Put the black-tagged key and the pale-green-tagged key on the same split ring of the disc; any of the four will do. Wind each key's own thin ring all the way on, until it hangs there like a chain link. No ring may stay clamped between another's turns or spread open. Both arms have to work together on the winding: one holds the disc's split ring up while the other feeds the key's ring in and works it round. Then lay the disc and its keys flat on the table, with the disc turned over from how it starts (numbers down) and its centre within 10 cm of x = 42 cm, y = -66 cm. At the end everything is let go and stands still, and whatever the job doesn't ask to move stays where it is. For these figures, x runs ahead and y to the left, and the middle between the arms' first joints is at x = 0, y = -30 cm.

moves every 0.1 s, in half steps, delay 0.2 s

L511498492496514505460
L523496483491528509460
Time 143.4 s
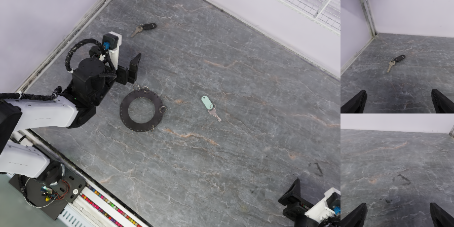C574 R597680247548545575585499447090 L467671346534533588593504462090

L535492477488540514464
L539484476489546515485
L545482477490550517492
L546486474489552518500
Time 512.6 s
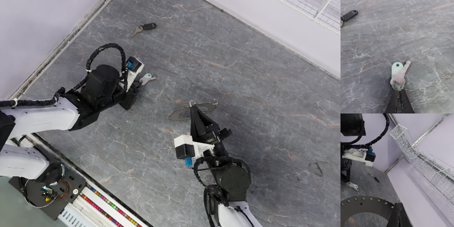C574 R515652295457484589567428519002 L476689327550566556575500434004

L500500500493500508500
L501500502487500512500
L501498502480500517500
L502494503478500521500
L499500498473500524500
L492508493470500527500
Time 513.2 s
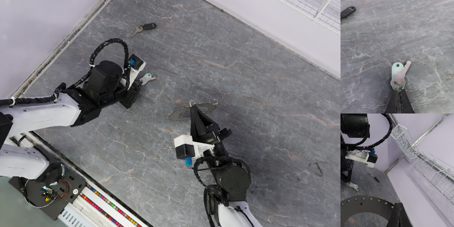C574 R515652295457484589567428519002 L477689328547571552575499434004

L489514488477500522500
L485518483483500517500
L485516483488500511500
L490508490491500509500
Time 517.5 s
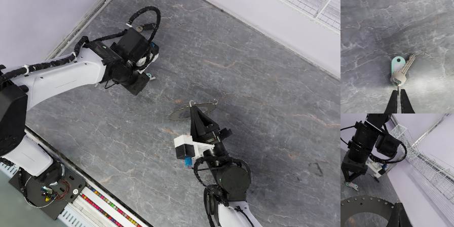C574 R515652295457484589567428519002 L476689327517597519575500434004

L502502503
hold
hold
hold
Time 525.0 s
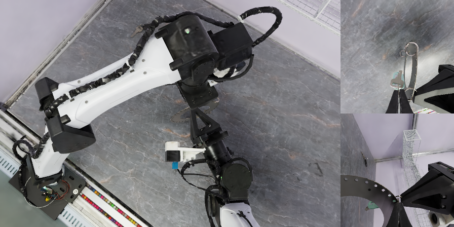C574 R515652295456490589516401496002 L515649302509599505543500410001

L481500491495500511499
L481500491495500511499
L482500493495500511499
L481500491495500511499
L481500491495500511499
L481500491495500511499
L481502491498500507499
L481504491500500503499
L480506490500500500499
L488498494502500493499
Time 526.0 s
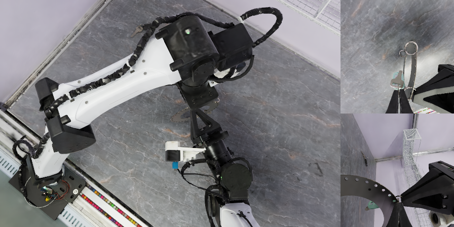C574 R515652295457490590516401497002 L515649301508600504543500410001

L508480501509500481499
L523476508513500473499
L534478512513500471499
L546480519512500469499
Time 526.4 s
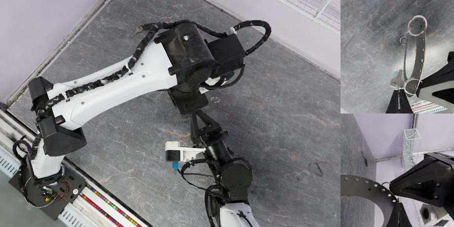C574 R516652295457490590516401497002 L509653299500600501543501410001

L559480526515500467499
L563480528515500467499
L563480528515500467499
L563480528515500467499
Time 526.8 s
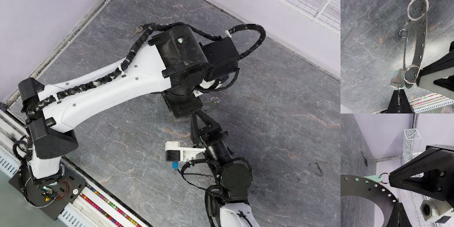C574 R516652295457490590516401497002 L505652296498600500543501410001

L562482527515500467499
L559482526514500468499
L552488524511500475499
L548494522509500479499
L540498518507500482499
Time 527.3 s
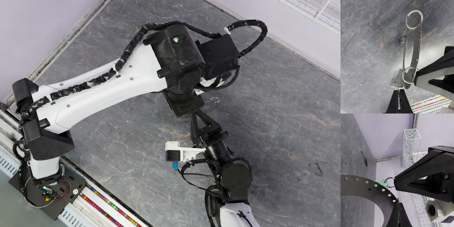C574 R516652295457490590516401497002 L508650297504600503543501410001

L533498515507500485499
L524500512505500489499
L516500508502500493499
L506502505
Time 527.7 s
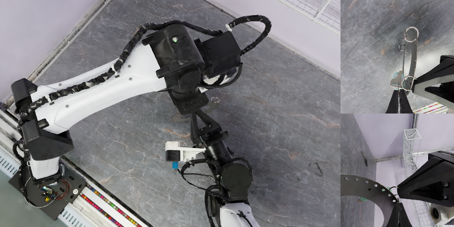C574 R516652295457490590516401497002 L511650299510599505543500410001

hold
L497504500
L497504500
hold
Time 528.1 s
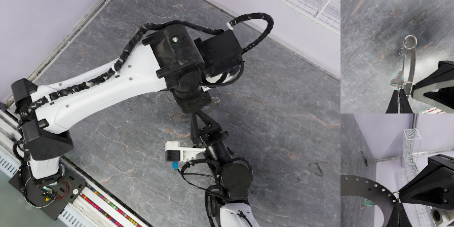C574 R516652295457490590516401497002 L513650300513599507543500410001

hold
hold
hold
L498500497
L499500496
L499500496
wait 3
L499500496
L499498496
L499498496
L501498494
L502498496
hold
hold
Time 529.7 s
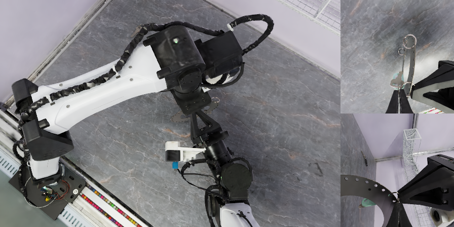C574 R516652295457490590516401497002 L513650299513599506543500410001

hold
hold
L502498496
L502498496
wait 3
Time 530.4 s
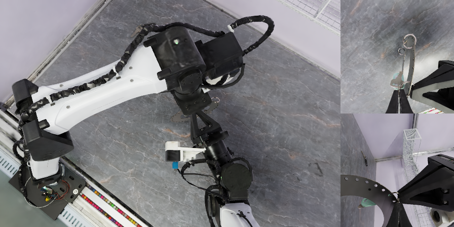C574 R516652295457490590516401497002 L513650299513599507543501410001

L503498498
L502498496
L502498496
L502498496
L502498496
L502498496
L502498496
L502498496
L502498496
L502498496
L502498496
L502498496
L502498496
L502498496
hold
L502498496
L504496495
L504496495
L502498496
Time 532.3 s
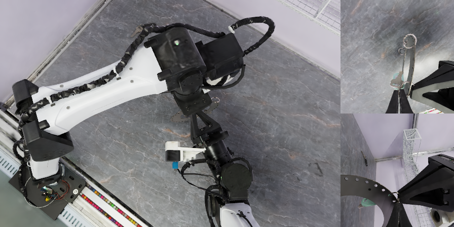C574 R516652295457490590516401497002 L513650299512599508544502410001

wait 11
L502502496
L501502494
L501502494
L501502494
L501502494
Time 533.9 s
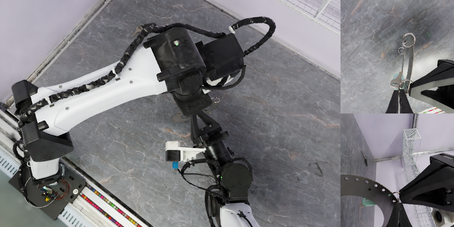C574 R516652295457490590516401497002 L513649299512599508544502410001

L501500494
L502502496
L502500496
L502500496
L502500496
L502502496
L502500496
L502500496
L502500496
L503500498
L504500495
L502500493
L502500493
L502500493
L501500494
L501500494
L501500494
L501500494
L501500494
L501500494
L501500494
L501500494
L501500494
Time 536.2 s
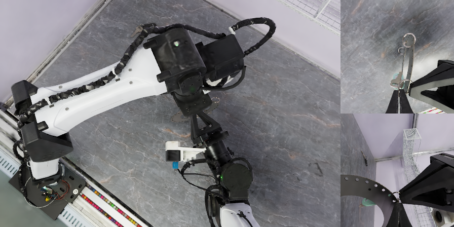C574 R516652295457490590516401497002 L513649299512599508544502410002

L501500494
L501500494
L500500493
L500500490
L500500490
L499500491
L499500491
L499500491
L499502491
L499502491
L499500491
L499502491
L499502491
L499502491
L499500491
L499502491
L499502491
L497498490
L497496490
L497496490
L500494490
L500494490
L500494490
L500494490
L500494490
L500494490
L500494490
L500494490
L500494490
L500496490
L500494490
L500494490
L500492490
L499488488
L499488488
L499490488
R498504501 L500492490
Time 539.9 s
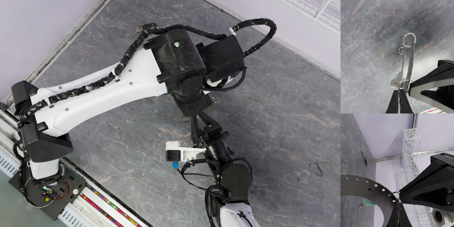C574 R516652295457490590516401496002 L513649299512599509544503410001

R498504501 L500494490
R498504501 L500494490
R498504501 L503494490
R498504501 L503494490
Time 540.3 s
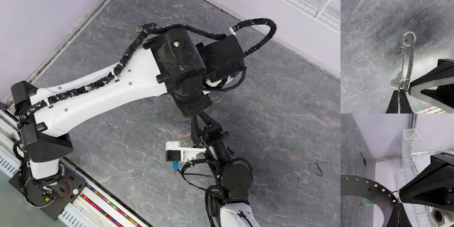C574 R516652295457489590516401496002 L513649298511599509544503410001

R498504501 L504494492
R498504501 L504494492
R498504501 L504494492
R498504501 L504494492
R498504501 L504494492
R498504501 L504494492
R498504501 L503490490
R498504501 L503488490
R498504501 L503488490
R498506501 L503490490
R498508501 L503492490
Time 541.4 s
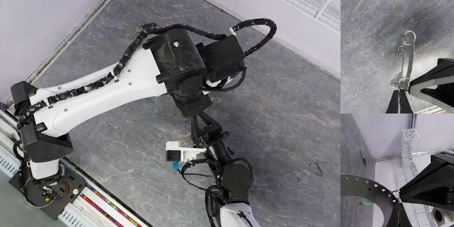C574 R516651295457489590516401496002 L512648298511599509544503410001

R498508501 L504492492
R498508501 L504492492
R498508501 L506492491
R498510501 L506494491
R498510501 L506494491
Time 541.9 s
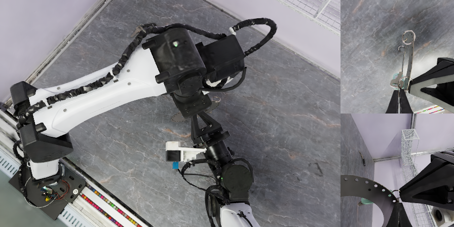C574 R516651295457488590516401495002 L512648298511599509544503410001

R498510501 L504494492
R498510501 L504494492
R498510501 L504494492
R498510501 L506494491
R498510501 L504494492
R498510501 L507492492
R498510501 L510490493
R498510501 L510490493
R500514503 L510494493
R498520504492500499499 L508502494
R498524504490500500499 L508504494
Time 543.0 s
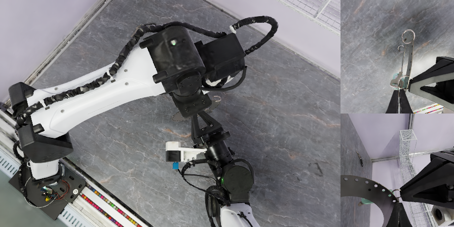C574 R516649295457486589517402493002 L512646298512599509544503410001

R498524504490500500499 L508506494
R498524504490500500499 L508506494
R498524504490500500499 L509506496
R498524504490500500499 L509506496
R498524504490500500499 L508506494
R498526504490500500499 L509508496
R498526504490500500499 L509508496
R498526504490500500499 L509508496
R498526504490500500499 L509508496
R498526504490500500499 L511504495
R498526504490500500499 L512502496
R498526504489500498499 L512502496
R499528506487500499499 L512506496
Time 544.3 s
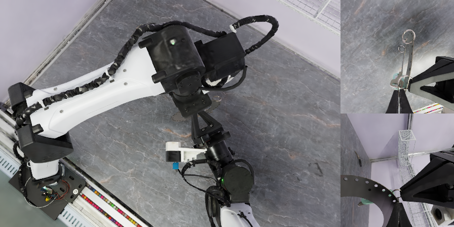C574 R516648295457485589517402491002 L512645297512599509544503410001

R499530506487500499499 L512506496
R496532505487500499499 L512508496
R496532505487500499499 L512508496
R499530506487500499499 L512508496
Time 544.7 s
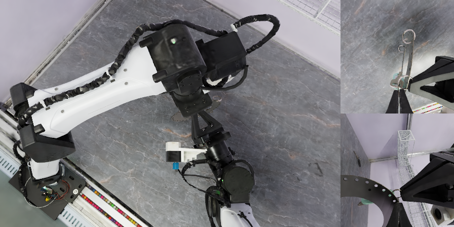C574 R516648295457484589517402491002 L512645297512599509544503410001

R499532506487500499499 L512508496
R496530505487500499499 L512508496
R496532505487500499499 L512508496
R499530506487500499499 L512508496
R499530506487500499499 L512508496
R498532507487500499499 L512508496
R496532505487500499499 L512508496
R496532505487500499499 L515504497
R499530506487500499499 L516502498
R499532506487500499499 L516502498
R496532505487498499499 L516504498
R495534506484498499499 L513504498
R495534506484498499499 L513506498
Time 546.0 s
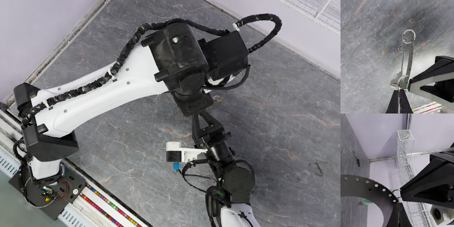C574 R516648295458484589517402490002 L513644297511599509544503410001

R495534506484498499499 L513506498
R496534505486498498499 L513506498
R496532505487498499499 L513504498
R496532505487498499499 L513504498
R495532506487498499499 L513504498
R495532506487498499499 L513504498
R495532506487498499499 L513504498
R496532505487498499499 L513504498
R496532505487498499499 L513504498
R496532505487498499499 L515502497
R496532505487498499499 L516498498
R496532505487498499499 L515498497
R495532506487498499499 L515498497
R494532505487498499499 L515500497
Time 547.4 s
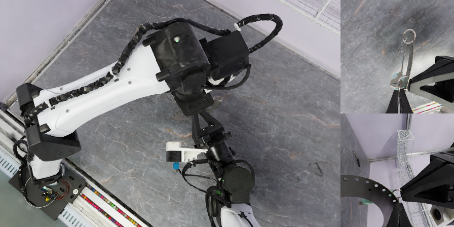C574 R516648295458484589517402490002 L513644297510599508544503410001

R495532506487498499499 L515500497
R495532506487498499499 L515500497
R494532505487498499499 L515500497
R495532506487498499499 L515500497
R495532506487498499499 L515500497
R495532506487498499499 L515500497
R494532505487498499499 L515500497
R495532506487498499499 L515500497
R495532506487498499499 L515500497
R496532505487498499499 L515500497
R495532506487498499499 L516496498
R495532506487498499499 L518494497
R494532505487498499499 L518494497
R495534506484498499499 L518496497
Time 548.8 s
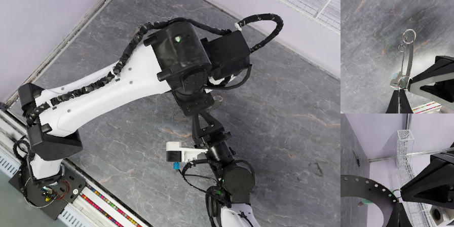C574 R516648295458484589517402490002 L513644297510599508544503410001

R495536506484498499499 L516496498
R495536506484498499499 L516498498
R495536506484498499499 L516498498
R495536506484498499499 L516498498
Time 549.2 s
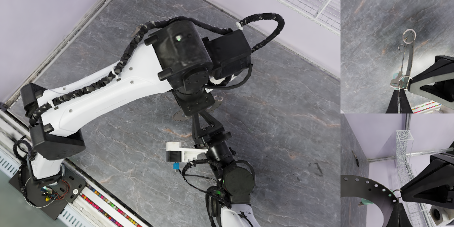C574 R516647295458483589517402489002 L513644297509599508544503410001

R495536506484498499499 L516498498
R495536506484498499499 L516498498
R495536506484498499499 L516498498
R495536506484498499499 L516498498
R495536506484498499499 L518498497
R495536506484498499499 L518498497
R495536506484498499499 L516498498
R491536504484498499499 L515498497
R490536503484498499499 L511500495
R487538502484498499499 L508500494
R483538500484498499499 L504500492
R482532499487498499499 L503496490498502494499
R480526497490500500499 L502490489499502491499
R482526496490500500499 L503488488499502491499
R481526494490500500499 L502488486497502490499
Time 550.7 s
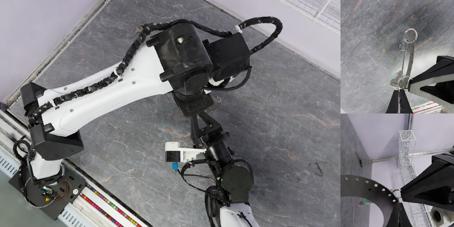C574 R515649295457486589517402492002 L512645297507599508544504410001

R482524493492500499499 L504486485497502490499
R482524493492500499499 L504486485497502490499
R482522493492500499499 L504484485498502487499
R482522493492500499499 L504486485498502487499
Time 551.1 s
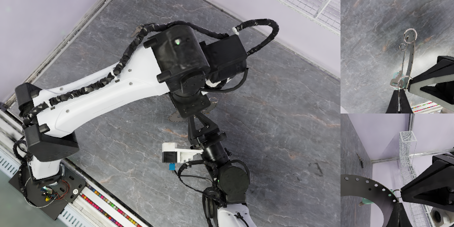C574 R514649294457486589517402493002 L510646297506599509544505411001

R485522493492500499499 L508486487498502487499
R492522496492500499499 L513484488498504487499
R495524496492502499499 L517486490499504488499
R493524498492500499499 L517486490499504488499
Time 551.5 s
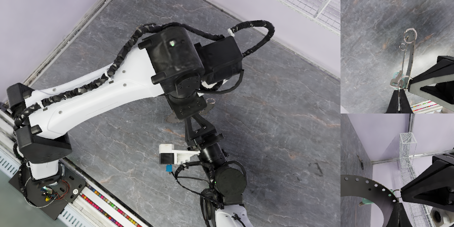C574 R512649294457486589517402493002 L508646296506599508545505411001

R493524498492500499499 L516486491499502488499
R494524499492500499499 L516486491496502488499
R494524499492500499499 L516486491496502488499
R493524498492500499499 L516486491496502488499
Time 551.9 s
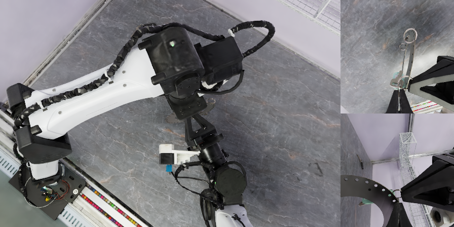C574 R512649294457486589517402493002 L508646296506599509545505411001

R493524498492500499499 L516486491497502490499
R494524499492500499499 L516486491497502490499
R494524499492500499499 L516486491496502488499
R493524498492500499499 L516486491496502488499
R493524498492500499499 L516486491497502490499
R493524498492500499499 L516486491497502490499
R494524499492500499499 L516486491496502488499
R493524498492500499499 L516484491496504488499
R494524499492500499499 L516480491497504490499
R493524498492500499499 L516480491497502490499
R493524498492500499499 L516480491496502488499
R494530499489500498499 L516486491497502490499
